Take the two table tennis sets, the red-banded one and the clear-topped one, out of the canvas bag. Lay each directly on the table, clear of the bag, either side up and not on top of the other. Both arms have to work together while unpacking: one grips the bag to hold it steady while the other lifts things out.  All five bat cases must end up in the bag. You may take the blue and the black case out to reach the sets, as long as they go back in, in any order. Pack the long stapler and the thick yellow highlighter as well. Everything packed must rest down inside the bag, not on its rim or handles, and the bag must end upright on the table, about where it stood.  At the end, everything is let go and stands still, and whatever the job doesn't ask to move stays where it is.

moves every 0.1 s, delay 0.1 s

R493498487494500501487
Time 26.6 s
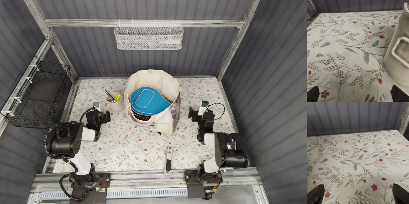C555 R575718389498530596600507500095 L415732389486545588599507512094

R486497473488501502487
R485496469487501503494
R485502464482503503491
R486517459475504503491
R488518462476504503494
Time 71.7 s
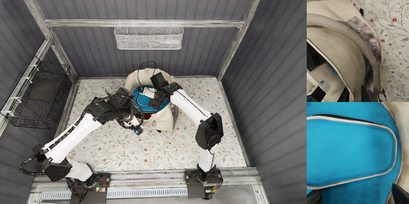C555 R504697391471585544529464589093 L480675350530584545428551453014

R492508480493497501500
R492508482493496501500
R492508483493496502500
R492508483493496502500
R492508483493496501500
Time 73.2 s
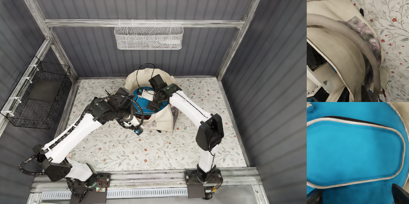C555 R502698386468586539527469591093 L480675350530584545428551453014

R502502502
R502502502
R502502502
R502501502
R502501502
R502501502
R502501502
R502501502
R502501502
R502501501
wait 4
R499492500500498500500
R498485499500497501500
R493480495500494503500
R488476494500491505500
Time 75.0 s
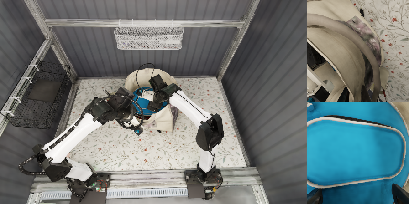C555 R502698385469587537526470592093 L480675350530584545428551453014

R480477492501488509500
R475477492502486511500
R472477493503486513500
R474477495504488512500
R475478497504490512500
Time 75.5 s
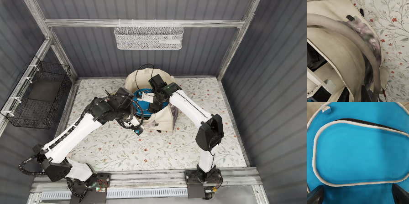C555 R501698380465589528517476596093 L480675350530584545428551453014

R477479498504492512500
R477480499504493512500
R477480500504493512500
R476479500505492512500
R476479500505492513500
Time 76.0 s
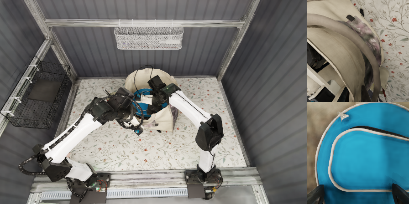C555 R498699377461589523511480597093 L480675350530584545428551453014

R478479502506494512500
R480476506507496512500
R481471511509497512500
R482469513509497512500
R482469513509498512500
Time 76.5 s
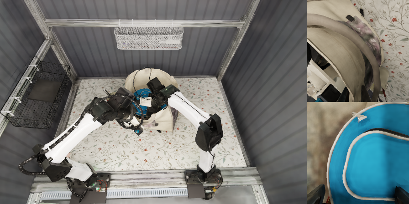C555 R497701373460590518508484598093 L480675350530584545428551453014

R482469513509498512500
R484470514510498511500
R486473513509499510500
R491480509507499507500
R496486506505500504500
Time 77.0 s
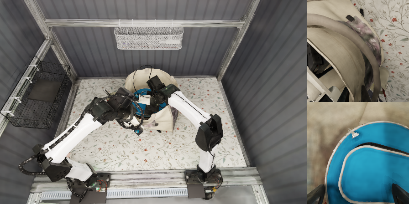C555 R493697376453586521507480598093 L480675350530584545428551453014

R499490503503500502500
R501494501
R501497500
R502501500
R502502500
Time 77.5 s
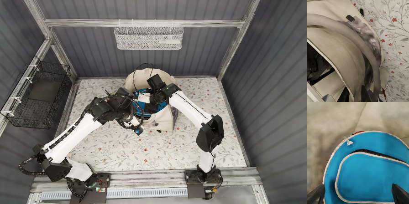C555 R492693377450583524507476597093 L480675350530584545428551453014

R502502500
R501503499
R501503499
R501502499
R502502500
R502502500
R501502499
R504505494497496496500
R507507490494491492500
R507513491494492492500
R503522493494493492500
R504535494494497492500
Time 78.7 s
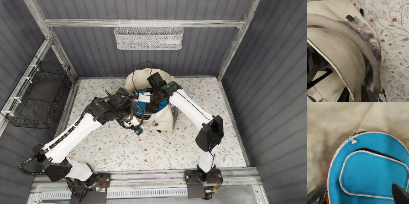C555 R493691375451585521501476597093 L480675350530584545428551453014

R503537497495499492500
R505531502501504491500
R505522509508507490500
R505513513513511490500
R506504514516513491500
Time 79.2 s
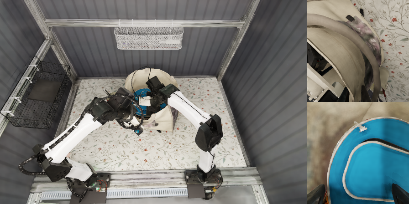C555 R495699375460589522499476597093 L480675350530584545428551453014

R506498513514512495500
R507495514514513496500
R507495515514514496500
R506497514513514496500
R506497514512514495500
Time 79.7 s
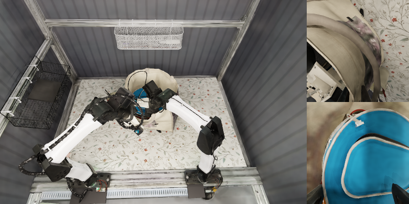C555 R496699377469587539507461592093 L480675350530584545428551453014

R508497515513515495500
R508497515512514495500
R507499512509511496500
R506500510506508498500
R504501508505506499500
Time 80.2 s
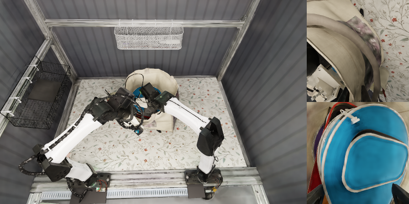C555 R497697380479583551514451586093 L480675350530584545428551453014

R503501506504505499500
R502502505503504500500
R502503504502504500500
R501503503502503500500
R501502502
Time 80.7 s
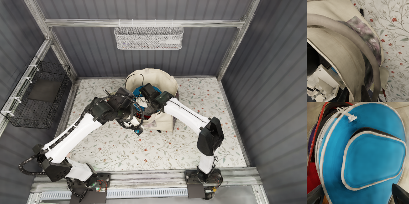C555 R498697381481582554517449584093 L480675350530584545428551453014

hold
hold
hold
hold
hold
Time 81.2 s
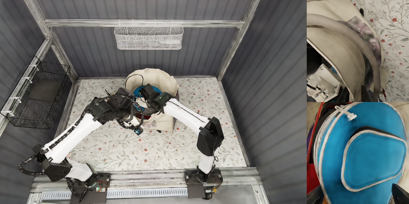C555 R498698381482581555518448583093 L480675350530584545428551453014

R500501499
R499502498
R499503499501500499500
R499503500
R500501502502500499500
R502500505
R503497506502500499500
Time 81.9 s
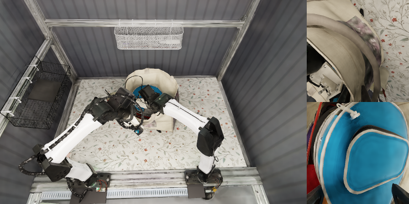C555 R498699381483581556518447583093 L480675350530584545428551453014

R503495507503500498500
R501491506503499499500
R501487506503499499500
R501483506504499499500
R501479506504499500500
R502475507505500501500
R502473507505500501500
R502471508505500501500
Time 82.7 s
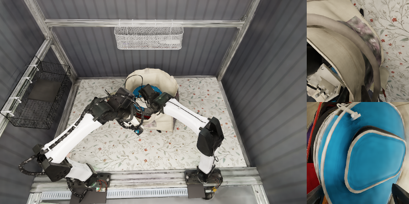C555 R498697381483581556517446583093 L480675350530584545428551453014

R503469508506500502500
R503469509506501502500
R504469509506501503500
R504472509506501502500
R504477509505501502500
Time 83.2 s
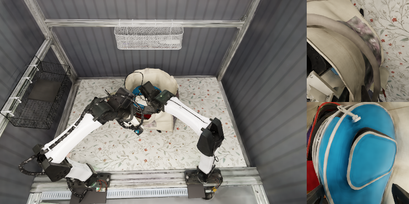C555 R498692382482580557517445582093 L480675350530584545428551453014

R504481509505501501500
R504483508504501501500
R504485508504501501500
R504485508504501501500
R503487507504501501500
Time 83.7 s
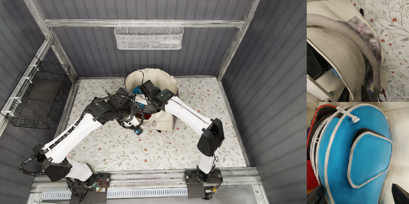C555 R498689382482579558518444581093 L480675350530584545428551453014

R503490506503501501500
R502492506503501501500
R502495505
R501498503
R500500502
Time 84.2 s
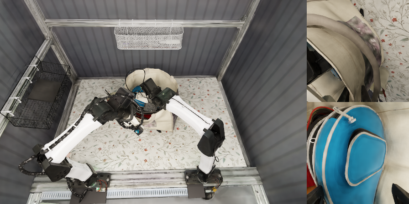C555 R499687383481578560518443580093 L480675350530584545428551453014

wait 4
R501495502502501500500
R502490504503502500500
R503485505503503500500
R504481506504503500500
R506480508504503500500
R507485508504503499500
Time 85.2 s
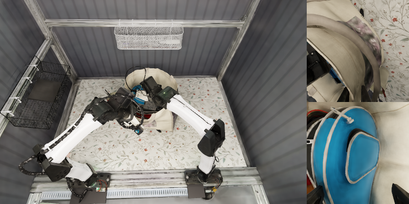C555 R499682385481575563520440577093 L480675350530584545428551452014

R508488509503503499500
R509488510503504498500
R508492509502503498500
R507497507501503498500
R506506505499502497500
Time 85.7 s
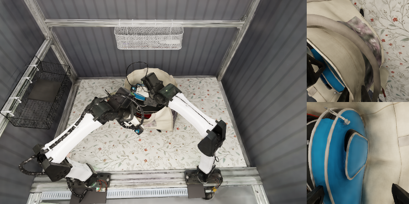C555 R500675387481571568523436573093 L480675350530584545428551452014

R504508503498501497500
R504509503498501497500
R503509503498501497500
R503509502498501497500
R502509502498501497500
R502509501498501497500
R502509501497501498500
R501510501497500498500
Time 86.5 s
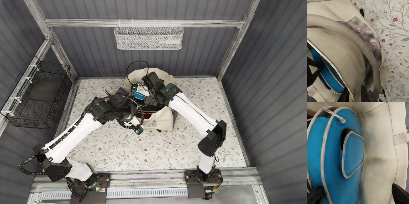C555 R501674388482570569524435572093 L480675350530584545428551452014

R501509500497500498500
R501509500498500498500
R501509499
R501508499
R501507499
R501507499
R501507499
R501506499
R501506499
R501506499
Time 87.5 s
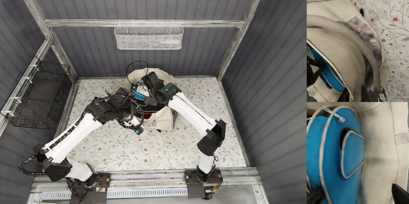C555 R501675388483571568524436573093 L481675350530584545428551453014

R501506499
R501506499
R501505499
R501505499
R501505499
R501505499
R501505499
R501505499
R501505499
R501504499
R501503500
R500503500
R500502500
R500502500
R500502500
R500502500
R500502500
R500502500
R501502500
R498511496497499499500
R495520492495497499500
R493529489493496499500
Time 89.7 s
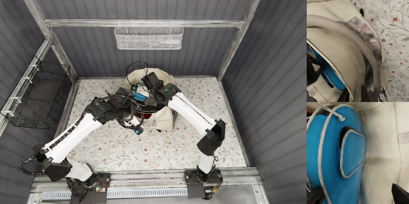C555 R501677388483572567523437574093 L481675350530584545428551453014

R491532488493496499500
R489526491494496501500
R487521492495495503500
R484516493495494506500
R481512488495491508500
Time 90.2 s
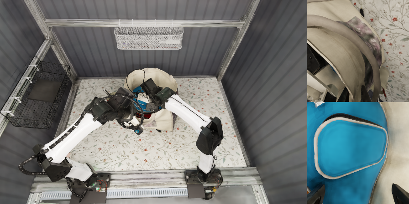C555 R503692386489580559518443580093 L480675350530584545428551453014

R477504485495490509500
R475505479492488510500
R474505475490487510500
R473506472489486510500
R473508470489486509500
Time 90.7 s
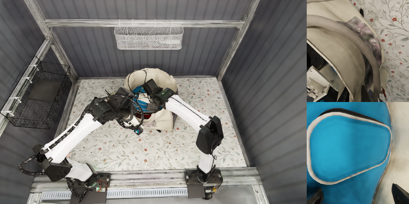C555 R503694388487580559517444581093 L480675350530584545428551453014

R473510469488486509500
R473511468488486509500
R474513468489486508500
R475515469490486507500
R476516469490487507500
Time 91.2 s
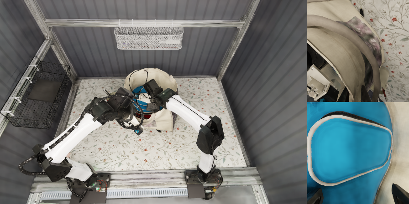C555 R502695388483580557516445582093 L480675350530584545428551453014

R477514470490488506500
R477513470489488506500
R477513470488488505500
R477513470488489505500
R478513470488489505500
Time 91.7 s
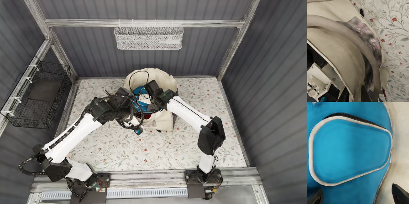C555 R502696387481579558515444581093 L480675350530584545428551453014

R478513470488489505500
R478513470488489505500
R478513470488489505500
R478513470488489505500
R478513470488489505500
R478513470488489505500
R478513470488489505500
R478513470489489505500
R479512472489490505500
R479512472489490505500
R479511472489490505500
R479511473489490505500
R479512473489490505500
R479511473489490505500
R480511473489490505500
R480511473489490505500
R479511473489490505500
R480511473489490505500
R480511473489490505500
R480511473489490505500
R500500500500500500500
hold
R499501498
R497501496
R497494496497497502500
R497486496496496503500
R493482493494494505500
R491478489492493506500
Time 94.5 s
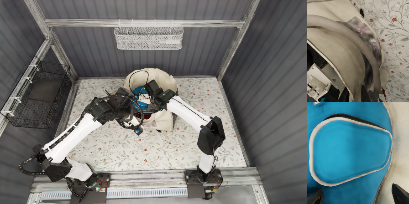C555 R502696387481580557515445582093 L480675350530584545428551453014

R483481480489489509500
R477483472487486511500
R477484474489487511500
R477487476491489511500
R476489479492490511500
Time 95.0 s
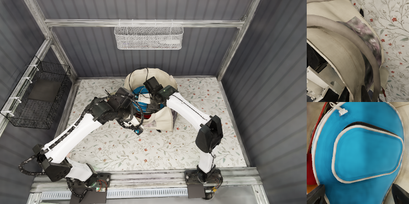C555 R500696383475586544510457590093 L480675350530584545428551453014

R479486484495491510500
R481488488498493509500
R483489491500495508500
R484490493501496507500
R484488494501496507500
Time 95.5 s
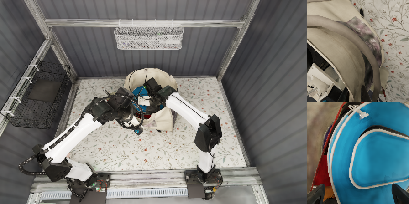C555 R499699379473589536507464593093 L480675350530584545428551453014

R483487496503496507500
R484488497503497507500
R484490497503497506500
R485491498503497506500
R485488499504498507500
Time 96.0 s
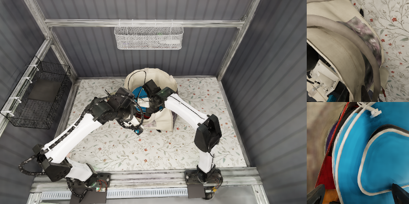C555 R498702378474590535506465594093 L480675350530584545428551453014

R486486499504498507500
R485483499504498507500
R485480499504497508500
R485481499503497508500
R485481499503498508500
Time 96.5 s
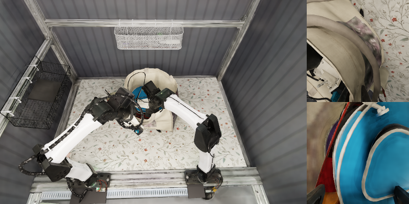C555 R498703378474590535505465593093 L480675350530584545428551453014

R488482499503498507500
R490483499503498506500
R493484500502499505500
R496485500502500504500
R498487500502500503500
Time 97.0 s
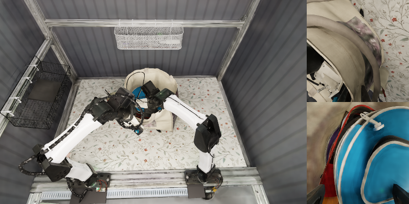C555 R495702378470588536505464593093 L480675350530584545428551453014

R500492499
R501496499
hold
hold
hold
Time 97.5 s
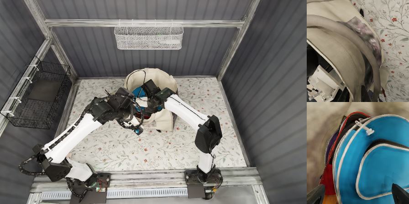C555 R494699378468587537506462592093 L480675350530584545428551453014

R502504501501501500500
R502507503
R503508503502501499500
R505510504503502497500
R507511506505504496500
R508508509507505495500
R509505510508506494500
